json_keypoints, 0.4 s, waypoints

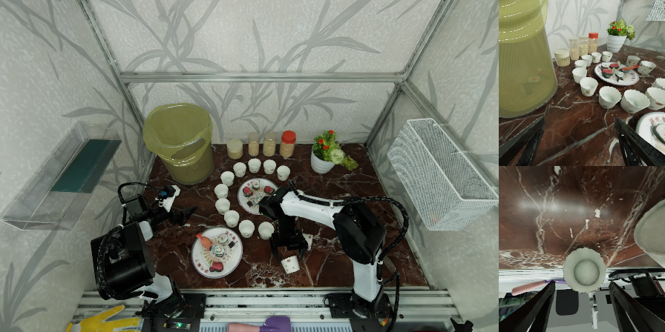R 136 -80 61, -51 -12 -85, 13 -99 7, 74. L 337 305 107, 69 -65 -31, -68 -73 0, 93. Camera -115 56 875, 63 0 -77, 0 -100 0
{"right": {"points": [197.0, -65.7, 163.1, 130.3, -33.7, 57.5, 142.3, -127.1, 63.8]}, "left": {"points": [253.7, 383.1, 143.9, 298.1, 263.5, 107.2, 375.7, 346.1, 107.0]}}

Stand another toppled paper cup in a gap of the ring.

{"right": {"points": [197.3, -68.2, 130.5, 130.5, -35.3, 25.2, 142.5, -128.8, 30.8]}, "left": {"points": [254.2, 383.6, 144.5, 298.8, 264.1, 107.5, 376.4, 347.3, 107.2]}}
